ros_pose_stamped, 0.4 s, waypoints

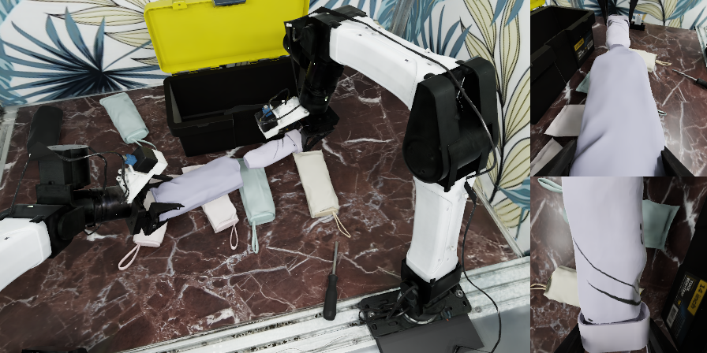R 345 -169 150, -6 21 -98, 97 25 -1, 51. L 266 99 152, 25 -85 -47, -96 -29 2, 66. Camera -104 8 722, 54 -12 -83, -23 -97 0
right_pose: {position: {x: 0.3455, y: -0.1693, z: 0.1497}, orientation: {x: -0.610, y: -0.785, z: -0.063, w: 0.088}}
right_gripper: {position: 0.0513}
left_pose: {position: {x: 0.2659, y: 0.0987, z: 0.1522}, orientation: {x: 0.693, y: -0.505, z: 0.408, w: 0.314}}
left_gripper: {position: 0.0657}

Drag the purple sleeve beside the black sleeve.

right_pose: {position: {x: 0.3948, y: -0.1536, z: 0.1841}, orientation: {x: -0.674, y: -0.717, z: -0.180, w: -0.001}}
right_gripper: {position: 0.0099}
left_pose: {position: {x: 0.3114, y: 0.2040, z: 0.1354}, orientation: {x: 0.772, y: -0.378, z: 0.452, w: 0.238}}
left_gripper: {position: 0.0606}
